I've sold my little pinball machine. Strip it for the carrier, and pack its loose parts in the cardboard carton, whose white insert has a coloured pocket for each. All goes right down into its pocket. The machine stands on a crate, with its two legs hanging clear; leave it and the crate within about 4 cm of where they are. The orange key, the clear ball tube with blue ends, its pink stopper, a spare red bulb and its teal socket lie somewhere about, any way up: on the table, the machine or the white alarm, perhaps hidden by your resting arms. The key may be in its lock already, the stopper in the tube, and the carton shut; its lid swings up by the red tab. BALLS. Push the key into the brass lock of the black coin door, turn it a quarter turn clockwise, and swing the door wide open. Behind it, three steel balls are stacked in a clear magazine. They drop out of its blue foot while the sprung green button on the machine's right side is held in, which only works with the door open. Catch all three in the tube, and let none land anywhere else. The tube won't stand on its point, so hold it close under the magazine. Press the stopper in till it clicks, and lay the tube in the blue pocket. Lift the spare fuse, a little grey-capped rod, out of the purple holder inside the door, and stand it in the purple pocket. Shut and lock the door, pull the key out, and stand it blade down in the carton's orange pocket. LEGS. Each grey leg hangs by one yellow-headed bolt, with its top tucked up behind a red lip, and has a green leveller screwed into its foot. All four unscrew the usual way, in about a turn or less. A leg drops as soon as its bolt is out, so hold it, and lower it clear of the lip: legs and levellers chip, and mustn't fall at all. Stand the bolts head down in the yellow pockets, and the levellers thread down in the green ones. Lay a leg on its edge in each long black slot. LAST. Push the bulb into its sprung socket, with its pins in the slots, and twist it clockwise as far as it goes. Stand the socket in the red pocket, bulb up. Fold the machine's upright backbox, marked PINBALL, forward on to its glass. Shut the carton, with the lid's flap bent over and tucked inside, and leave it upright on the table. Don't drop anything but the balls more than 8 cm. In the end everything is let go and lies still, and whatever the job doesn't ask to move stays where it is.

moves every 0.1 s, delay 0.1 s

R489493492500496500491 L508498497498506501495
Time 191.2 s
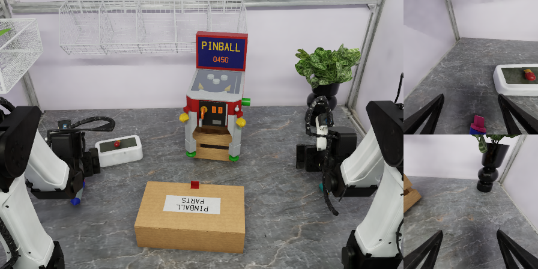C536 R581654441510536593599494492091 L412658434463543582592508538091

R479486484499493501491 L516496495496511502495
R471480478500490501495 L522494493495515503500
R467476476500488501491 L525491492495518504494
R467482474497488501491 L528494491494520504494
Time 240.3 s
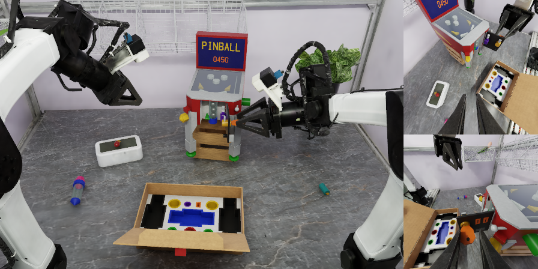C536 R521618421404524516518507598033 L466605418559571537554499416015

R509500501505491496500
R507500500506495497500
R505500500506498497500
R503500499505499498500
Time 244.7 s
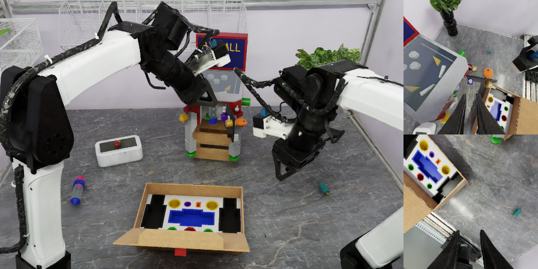C536 R546636391486598514576502565036 L509610426565571527539499408015

R506502493498507491500
R505503492498507491500
R506503492498507491500
R506501495499506493500
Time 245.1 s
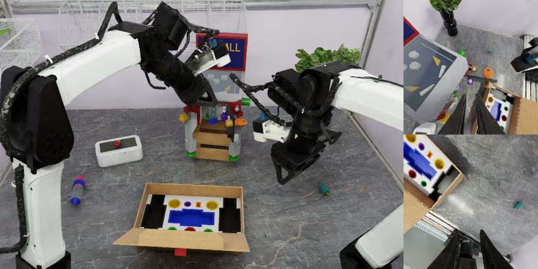C536 R547637389493599511579499561036 L509610426565571527539499408015

R505499497500505495500
R503498499501503497500
R502498500
R501498500
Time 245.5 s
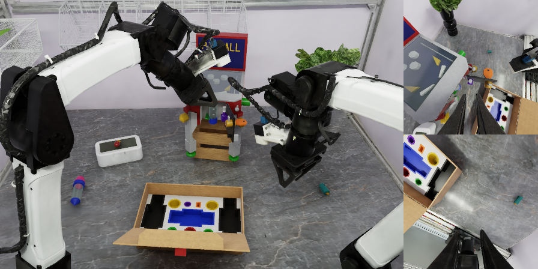C536 R548638388498600509582496558036 L509610426565571527539499408015

R501498500
R500498500
hold
hold
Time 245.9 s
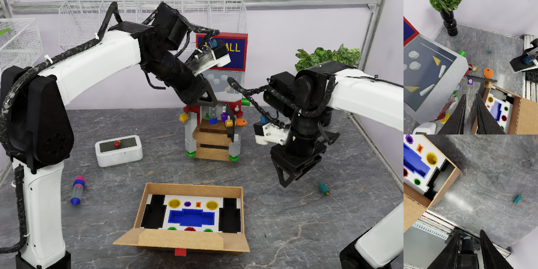C536 R548638388499600510582495557036 L509610426565571527539499408015

hold
hold
L500502502
L500504504
L501506505
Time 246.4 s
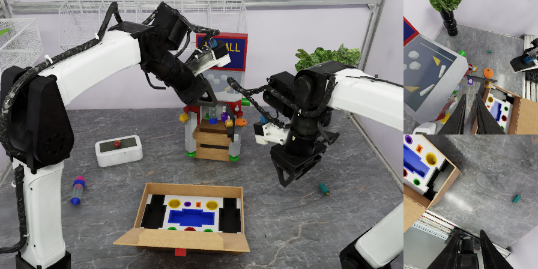C536 R548638388500599510582494557036 L509611426565572527539499408015

L504506504
L506505504501502500500
L507505503
L507505503
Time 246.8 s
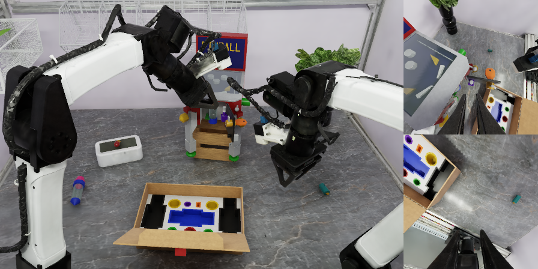C536 R548638388500599510582494557036 L510613427564572526539498408015

L507504503
L507503503
L508506502
L509507502
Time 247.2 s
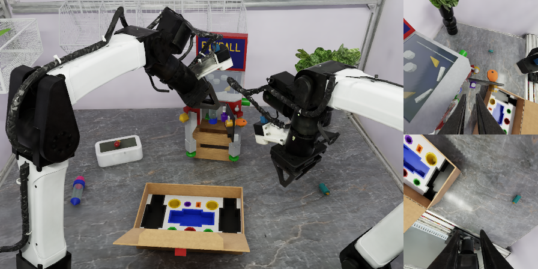C536 R548638388500599510582494557036 L511614428564572526539499408015

L508507502
L508508502
L507508502
L507508502
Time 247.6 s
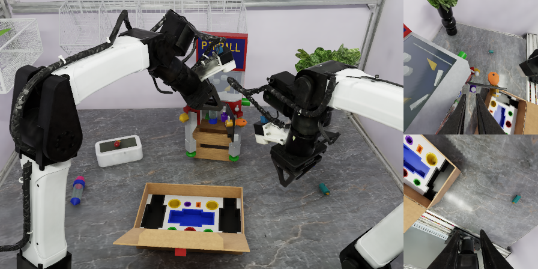C536 R548637388499599510582494557036 L513615429565572526538499408015

L507509501
L508511501
L507510501
L505509500
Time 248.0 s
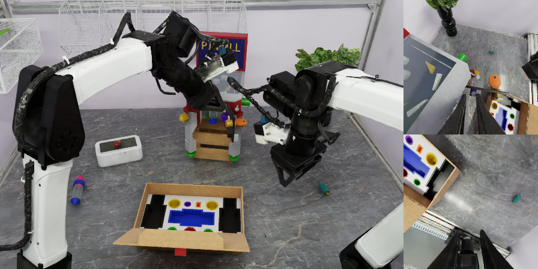C536 R548637388499599510582494557036 L514616429565571527538500407015

L503509500
L502508500
L502508499
L501508499
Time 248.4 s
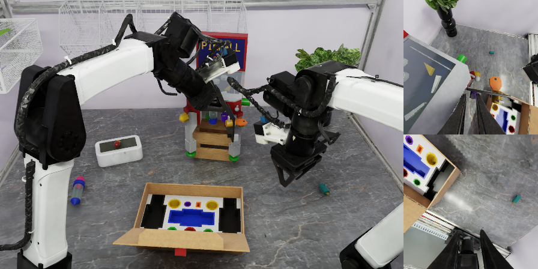C536 R548637388499599510582494557036 L515616430565571527538500407015

L501507499
L501505499
L501502500
hold
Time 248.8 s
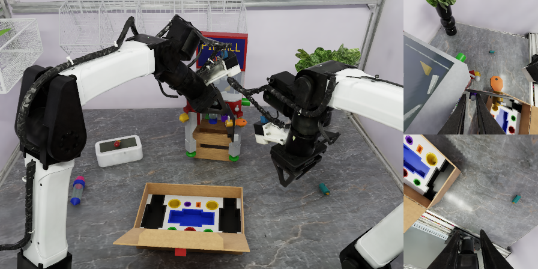C536 R548637388499599510582494557036 L515618429565572526538500408015

hold
hold
L499500500500500500485
L499500500500500500485
L499500500500500500493
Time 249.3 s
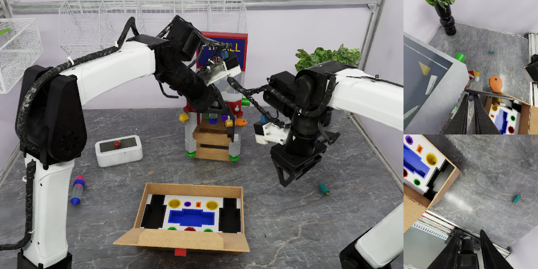C536 R548637388499599510582494557036 L516618429565572526538499407008

L499500501500500500494
L499500501500500500494
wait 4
L500495500
L500489500
L500484499
L500479499
L490472497
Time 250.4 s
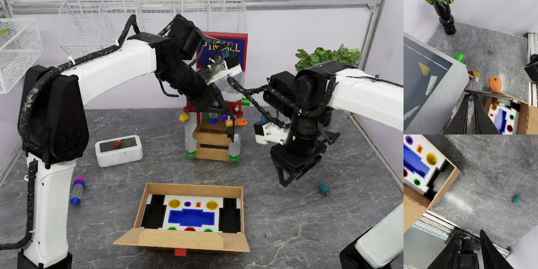C536 R548637388499599510582494557036 L516617429564572525538498407008

L481468496
L474485486
L469500477500503500494
L475502474500504499494
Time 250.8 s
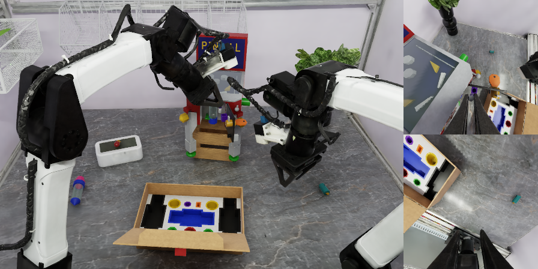C536 R548637388499599510582494557036 L510617427562575524539498408008

L484501476503506496494
L490504479505506494494
L489511478505507495494
L489513479506507495494
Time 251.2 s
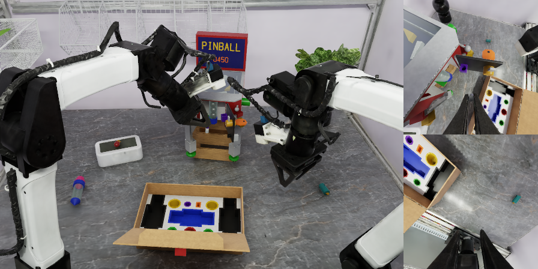C536 R548637388499599510582494557036 L504624420561576520536496407007

L491511481507507494494
L491511481507507493494
L491510482507507493494
L492511482506507493494
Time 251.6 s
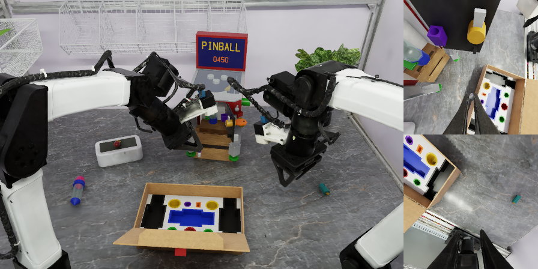C536 R548637388499599510582494557036 L500636412562577517532495405007

L492511482506507493494
L492513482506507494494
L492514482506507494494
L493512484506506494494
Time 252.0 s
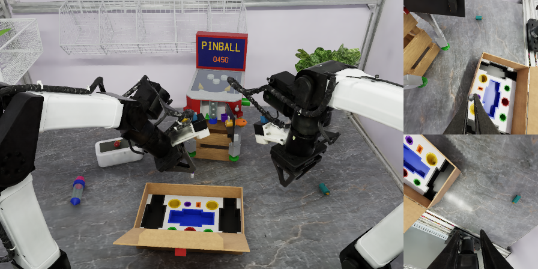C536 R548637388499599510582494557036 L495648404563577514527495404007

L497503489506505494494
L500500495507504493494
L502498498507504492494
L501501498506503493494
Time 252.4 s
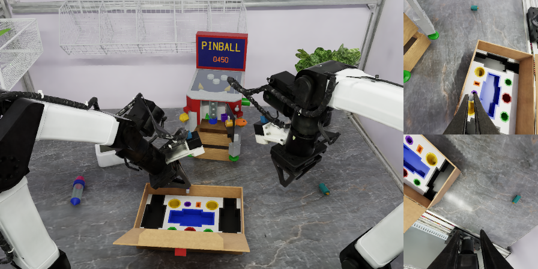C536 R548637388499599510582494557036 L493655401564575514525497403007

L501500498506503494494
L502497500506503494494
L502496500505503494494
L502495500504503494494
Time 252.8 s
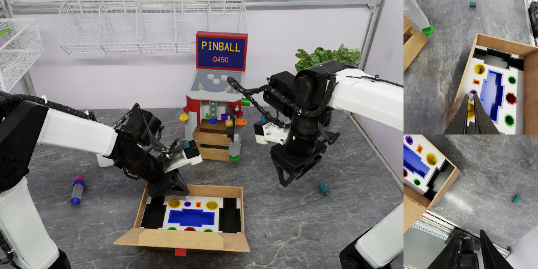C536 R548637388499599510582494557036 L492659400565574515524499403007

L502496499503503495494
L501498498503502495494
L501499498502502496494
L501497498502502496494
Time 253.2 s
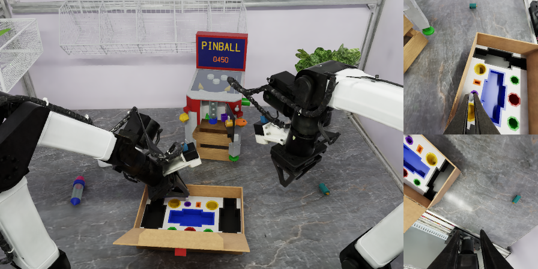C536 R548637388499599510582494557036 L492660400567573517523501403007

L502493500502502496494
L502493499501502497494
L502494498501502497494
L501494498500502497494
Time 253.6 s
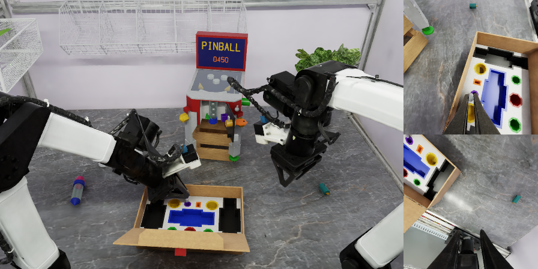C536 R548637388499599510582494557036 L492661400567572517523502403007

L501494498500502497494
L501495499
L501496499
L501496499
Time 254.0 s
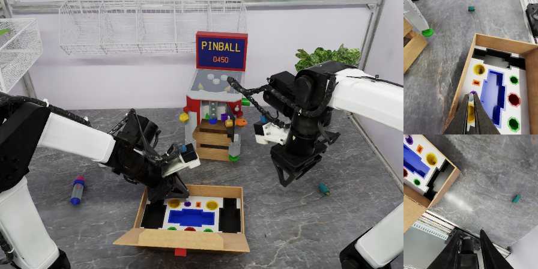C536 R548637388499599510582494557036 L493660399569571516522501402007

L500497500
L500498500
hold
hold
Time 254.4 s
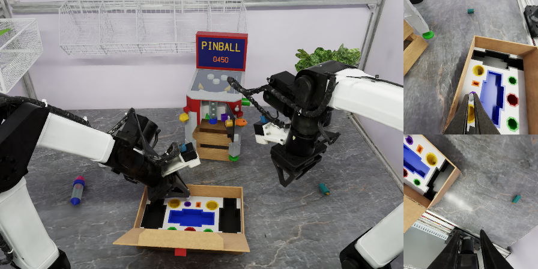C536 R548637388499599510582494557036 L493659399570570516521501402007

hold
L499501499
L498501497
L498502497
L498504497499500501494
L499504498
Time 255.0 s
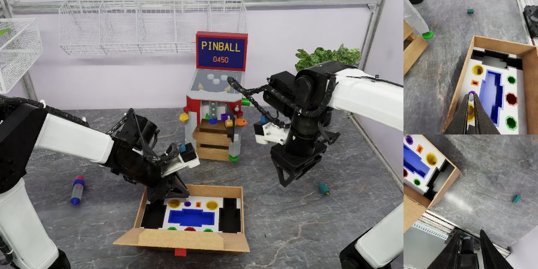C536 R548637388499599511582494557036 L492659399570570516521501402007

L499503498
L499503498
L499504498
L499504498
L499503498
L499503499
L499502499
L499502499
L499502499
L499502499
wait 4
L500503501
L501506501499500501494
L502508500498500502494
L503510500497501502494
L503511501
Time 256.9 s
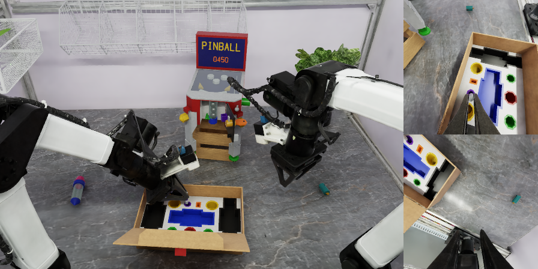C536 R548637388499599511582494557036 L492661398569571515521500402007

L503510502
L502510502
L502513502500500501494
L501515501
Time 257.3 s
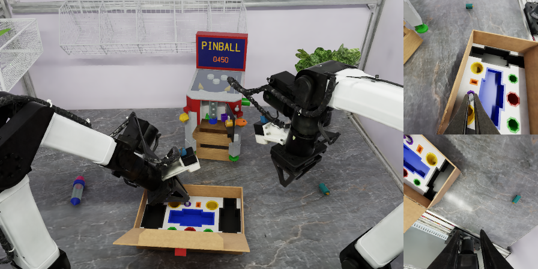C536 R548637388499599511582494557036 L492662398569571514521499402007

L501514501
L501510501
L501507501
L501506501
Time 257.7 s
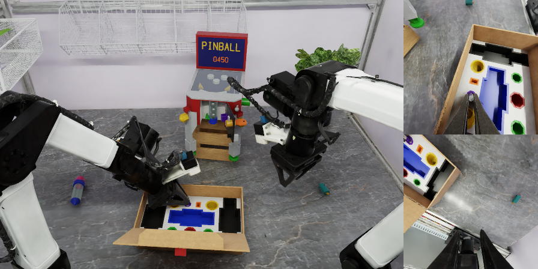C536 R548637388499599511582494557036 L492665398569571514521499402007

L501505501
L501505501
L501504501
L500502501
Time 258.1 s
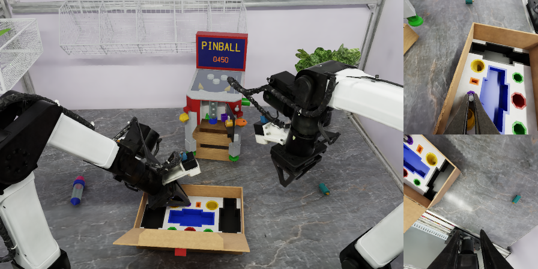C536 R548637388499599511582494557036 L492666398569572513521498402007

L500501501
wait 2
L500501500501500500514
L500501500501500500508
L500500500500500500505
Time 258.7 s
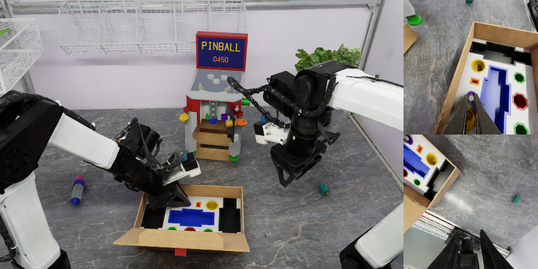C536 R548637388499599511582494557036 L492666398568572514521499402017

hold
hold
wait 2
L501481499
L501463499
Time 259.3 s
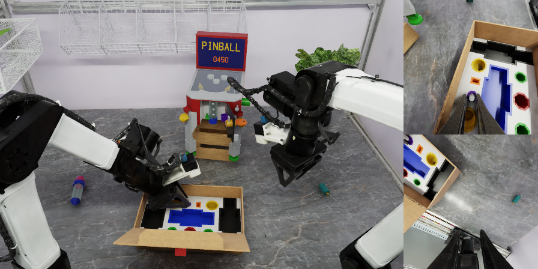C536 R548637388499599511582494557036 L492666398568572514521499402015

L495449501499497500500
L490440504500494500500
L476457504495487503506
L465477504490481506506
